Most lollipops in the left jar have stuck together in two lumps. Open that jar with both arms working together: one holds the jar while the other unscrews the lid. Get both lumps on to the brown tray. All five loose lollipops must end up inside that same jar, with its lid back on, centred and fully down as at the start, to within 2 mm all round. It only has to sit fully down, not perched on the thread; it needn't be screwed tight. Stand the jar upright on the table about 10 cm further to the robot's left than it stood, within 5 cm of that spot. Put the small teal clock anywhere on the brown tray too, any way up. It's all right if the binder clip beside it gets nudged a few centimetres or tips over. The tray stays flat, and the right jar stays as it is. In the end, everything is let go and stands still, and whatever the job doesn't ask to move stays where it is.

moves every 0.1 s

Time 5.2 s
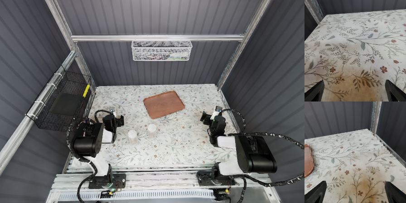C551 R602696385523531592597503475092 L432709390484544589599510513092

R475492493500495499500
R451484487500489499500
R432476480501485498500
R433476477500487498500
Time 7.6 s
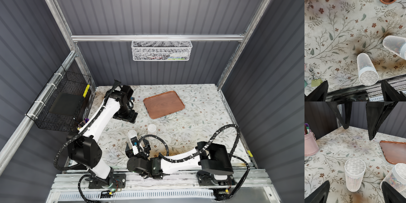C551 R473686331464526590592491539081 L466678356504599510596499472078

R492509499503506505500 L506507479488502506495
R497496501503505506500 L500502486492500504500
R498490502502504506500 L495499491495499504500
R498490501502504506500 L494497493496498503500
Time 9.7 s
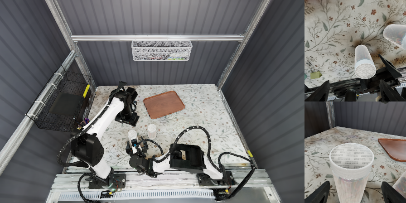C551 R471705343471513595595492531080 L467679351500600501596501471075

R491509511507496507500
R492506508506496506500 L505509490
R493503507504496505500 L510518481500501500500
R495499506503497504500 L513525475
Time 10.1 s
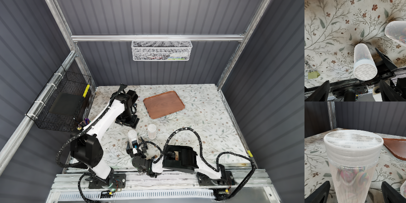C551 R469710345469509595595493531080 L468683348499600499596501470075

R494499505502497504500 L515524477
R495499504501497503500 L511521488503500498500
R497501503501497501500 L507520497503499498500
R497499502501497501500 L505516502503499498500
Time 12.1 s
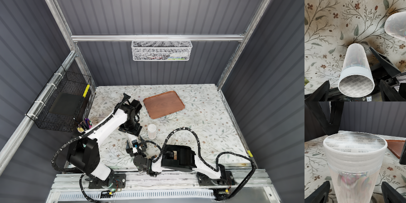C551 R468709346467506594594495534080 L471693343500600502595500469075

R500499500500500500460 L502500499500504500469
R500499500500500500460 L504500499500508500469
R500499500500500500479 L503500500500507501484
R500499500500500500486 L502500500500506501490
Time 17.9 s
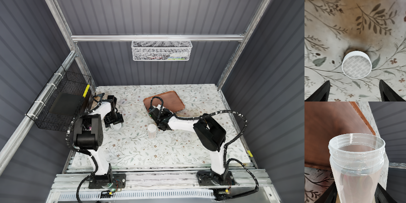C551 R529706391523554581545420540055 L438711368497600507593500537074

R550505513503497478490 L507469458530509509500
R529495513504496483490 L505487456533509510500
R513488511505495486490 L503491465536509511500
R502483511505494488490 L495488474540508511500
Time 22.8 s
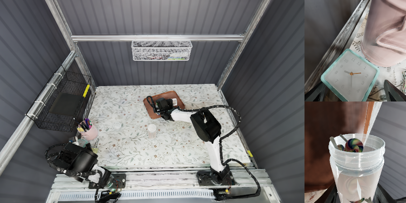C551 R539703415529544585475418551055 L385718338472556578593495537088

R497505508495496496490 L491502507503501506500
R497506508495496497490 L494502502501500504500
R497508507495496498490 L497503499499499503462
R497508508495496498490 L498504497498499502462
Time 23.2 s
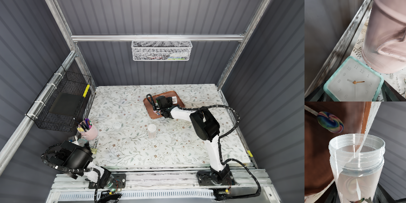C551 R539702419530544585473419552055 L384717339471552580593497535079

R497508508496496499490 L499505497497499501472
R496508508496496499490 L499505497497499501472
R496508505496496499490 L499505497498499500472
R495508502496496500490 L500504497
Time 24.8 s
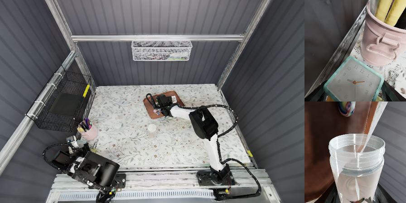C551 R538704421527548584470421554055 L387708334466555576591499541079

L499491504504501501490
L501495503
L500497502
L500498501
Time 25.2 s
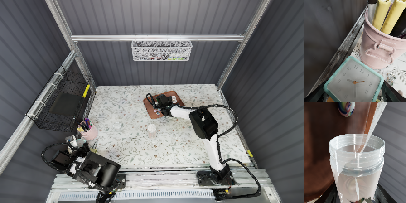C551 R538704421527548584470421554055 L387706335467553578591498540079

L499499501
hold
hold
hold
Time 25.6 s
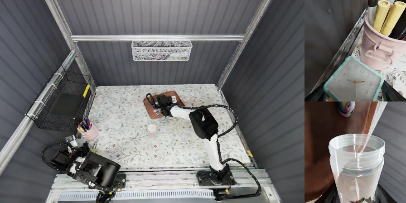C551 R538704421527548584470421554055 L387706335466552579592498540079

hold
hold
hold
R507497504501501502490 L513501495497502499490
R515496509502503504490 L524501491494504498490
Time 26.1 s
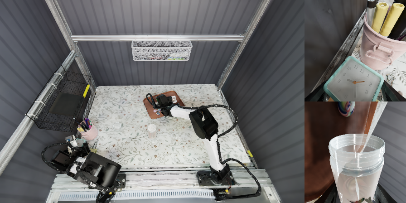C551 R539704421528548584471421554055 L388704335466552579592499540079

R523495515502503505490 L535501487492505497490
R528493520503503505490 L542507484489506494490
R531494526502500503490 L548514482487506491490
R530495530501497500490 L550517481486507489490
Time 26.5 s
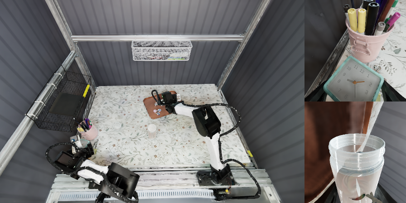C551 R549704427531548582476420555055 L397701332468554578593504535079

R529496533500495497490 L551516484485508490490
R528497535499493495490 L552514487486510490490
R519499525498492492490 L553513494486513491490
R509499516497492490490 L551512498487514493490
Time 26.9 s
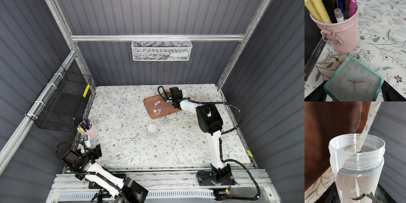C551 R561704437532548582472422556055 L412702331482562576598503521079

R500498508496492489490 L552510504490515495490
R494497505496493488490 L550507506493513496490
R495496501495495488490 L550504511498511497490
R497496499494497487490 L549504514501509497490
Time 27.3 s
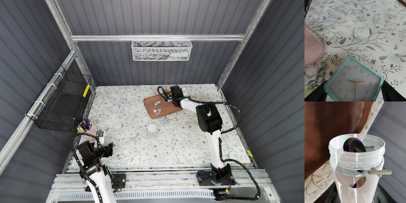C551 R561702439532547582462427557055 L434701336505563578600502493079

R499497496493499486490 L546504522502506497490
R501496496493500486490 L538503532503503497490
R504498495492501486490 L530498549505498499490
R507500494491502486490 L526492564507496499490
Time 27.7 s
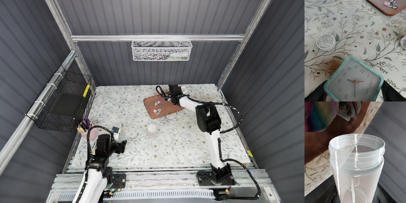C551 R561698440537546581456432559055 L454705342522566572596497473079

R513502493491502486490 L527484575511497500490
R517502493491502487490 L531470583517500498490
R519501493491502489490 L537457590522502497490
R518497494493501491490 L540456588522505496490
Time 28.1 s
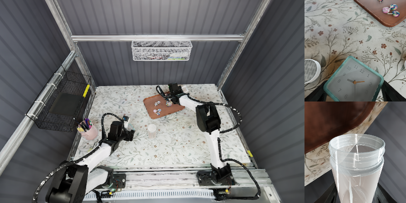C551 R563696439542546578451439562055 L465705363525565571595497469079

R519494495494501493490 L536468573518505497490
R520492494495501493490 L528481558514504498490
R515491494496501494490 L516489534509502500490
R510490495497500496490 L508492517506501501490
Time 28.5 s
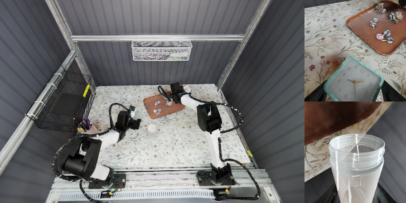C551 R568697439544547576450443565055 L474701380530557576594497465079

R506490494498500497490 L503491508505500501490
R505490495498500497490 L501493505504500501490
R504489495 L500494505504500501490
R504489495 L500494504503500501490
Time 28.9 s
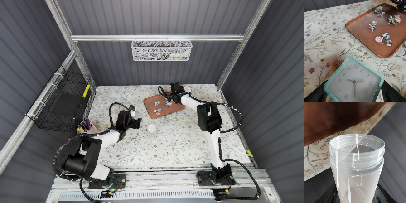C551 R568697439545548575449445566055 L474700380531556577594498465079

R504488496 L500496503503500502490
R503487498 L499497503
R502489499 L499498502
R502494499 L498499502
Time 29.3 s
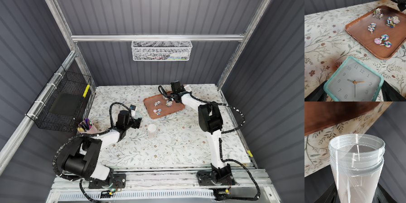C551 R569694438546548575448446566055 L475699381531554578593499464079

L498500501
R501503500
R500504500
R500504500
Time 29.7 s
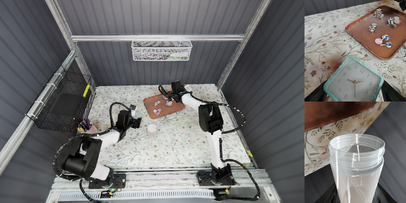C551 R569693438546547575448445566055 L474699381530554578593500464079

R499504500
R500503500
R500503500
R500504500
R499503500
R500503500
R500489500 L509502525499503499490
R500474500 L518504550499506500490
R498463495501498506490 L528504569500509500490
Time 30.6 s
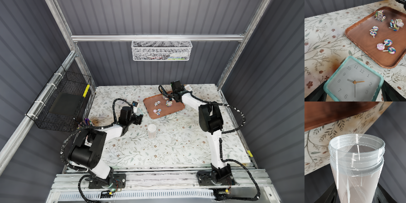C551 R569692438546548574448447567055 L478700391531555578593500462079

R496454491503497511490 L531504571500511499490
R493466480504494522490 L531505567500512499490
R489483472505492532490 L531508565498513499490
R486504466504489538490 L528516557496513500490
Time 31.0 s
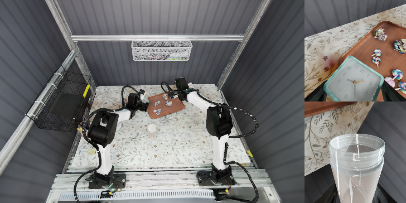C551 R569683430535553577455437564055 L489699418540550577589501453079

R481513470505488542490 L525523550494512501490
R476511474507488544490 L519534529493509501490
R472504476509488546490 L515542512493507501490
R470497477511488547490 L507545497492505501490
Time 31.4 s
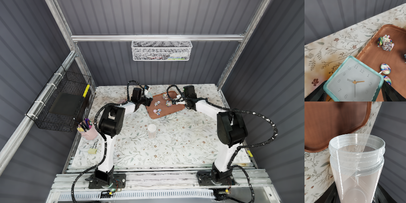C551 R568692417509561579476425561055 L495706430544552573585501448079

R470492477512487548490 L505541494494504500490
R470491477512487548490 L504530495497503499490
R470490476512486548490 L505521497499503499490
R469488475512486547490 L504515496499503499490
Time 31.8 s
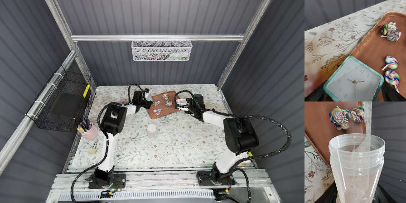C551 R563698407480555581505418557055 L496714430544554572585501447079

R469486474512486547490 L504513495499503499490
R469482473513485547490 L503512494498502499490
R471480472514485548490 L503513493497502499490
R475484481513487538490 L502514493497502499514
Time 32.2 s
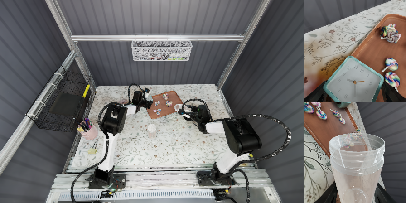C551 R558701397456536582534422553055 L496713430545553572585501447079

R479494489511489528490 L501514493496502499514
R483502496508491517490 L501513493496502500512
R487507497507493511490 L501513493496502500500
R490502498506495508490 L499497493497501500500
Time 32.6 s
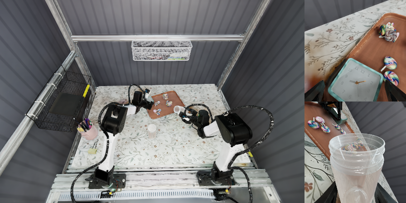C551 R554704397448525582544425550055 L497714430546553571584500445091

R492498497504496506490 L498481493497500500500
R493494497503496505490 L501460484494500503495
R493495496502496504490 L505438475491499505495
R493498496501495504490 L519443465484498510481
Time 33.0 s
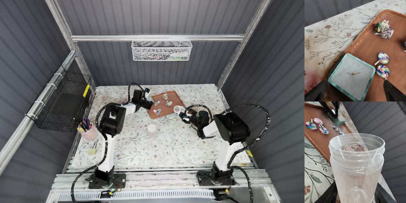C551 R554703397448522582545425548055 L497708425545559567584499445083

R493499495501495504490 L533459458477496515483
R494501496500496503490 L539489450469494520475
R497503497 L534516440461491524483
R499503498 L510539450466490522489
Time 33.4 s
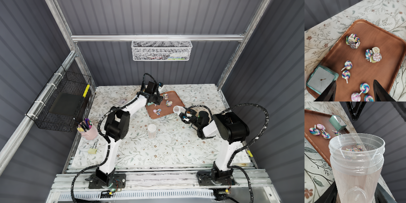C551 R552703396444519581545426549055 L518694415540573555582499443054

R500502499 L488554461472490519500
R501502500 L471549472479490515500
R501502500 L471529485487491510500
L478513491493493506500
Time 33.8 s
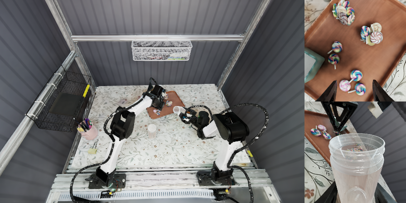C551 R552703396443519580545426550055 L517706408529586543584499446053

L483506494495495505500
L485505494496496504500
L486502495496496504500
L488502496497496503500
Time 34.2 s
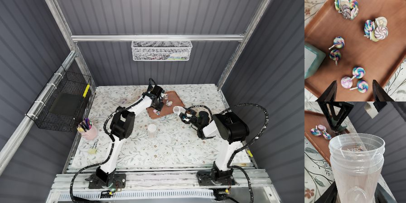C551 R552703396443519580545426550055 L514708407526587541586499448053

L491500497498497502500
L496498499
L499497499
L501497499
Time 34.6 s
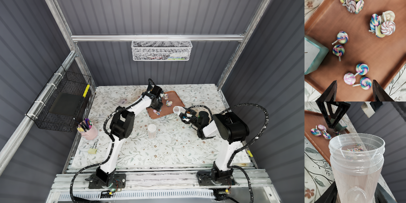C551 R552703396443519580545426550055 L512709407523589540587500450053

L501496500
L501496500
L502496501
L502495501
L502495501
L502495501
L502495501
L503496498501490500500
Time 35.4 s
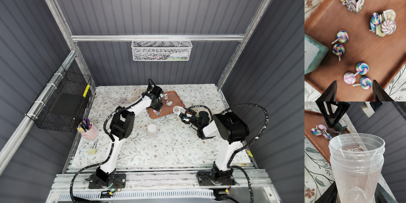C551 R552703396443520580545426550055 L512709406522589540587500451053

L504497494501478500500
L504499491501469500500
L505501488500464500500
L502503487500461500505
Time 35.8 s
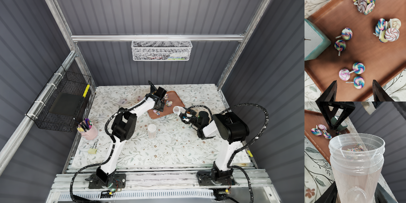C551 R552703396443520580545426550055 L514708404512588545597500475053

L497503489500459501505
L496503492500458501505
L496508492500457502500
L493520489497457504500
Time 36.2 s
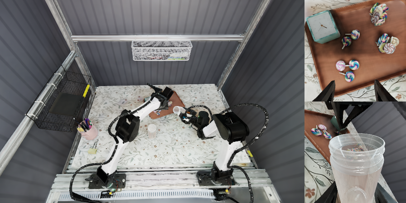C551 R552703396443520580545426550055 L517702404498586550599495513058

L490528484494457506500
L489540485494469507500
L487549488494480507500
L485551490494489508500
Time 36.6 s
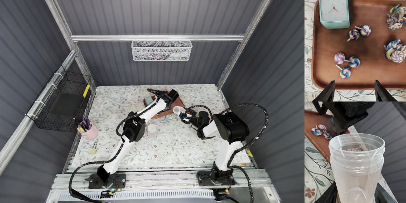C551 R552703396443520580545426550055 L517707402485588546592494540058

L488550494496494507500
L490547496496496507500
L492543497497498506500
L495531500499498505500
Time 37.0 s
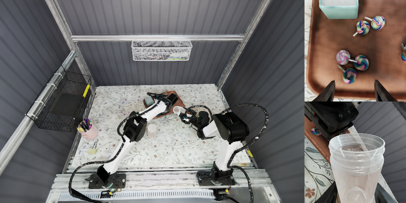C551 R552703396443520580545426550055 L516715401482588543590497543058

L494527499498499505500
L494523499498499505500
L493522498498499506500
L492523497497499506500
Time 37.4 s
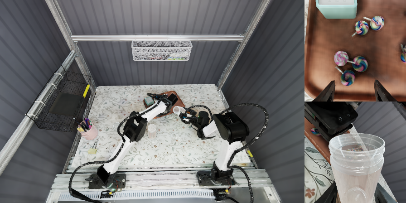C551 R552703396443520580545426550055 L516715401483588544590496543058

L492523497497499506500
L493521496497499506500
L494516497498500505500
L497506498
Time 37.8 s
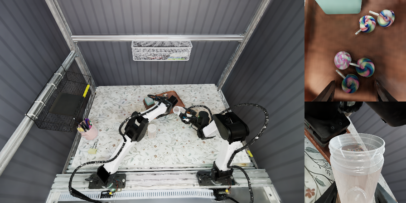C551 R552703396443520580545426550055 L515720401479588543590500544058

L498503499
L499504498
L500503498
L500503498
L500503498
L500503498
L500503498
L500503498
L500503498
L500503498
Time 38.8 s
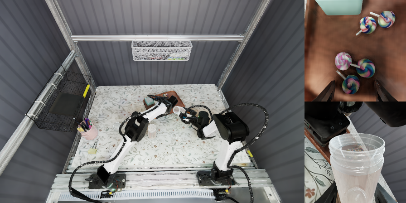C551 R552703396443520580545426550055 L514720401478587544590500544058

L498503498499500500461
L497503498499500500461
L497503497498500500479
L498503497497500499495
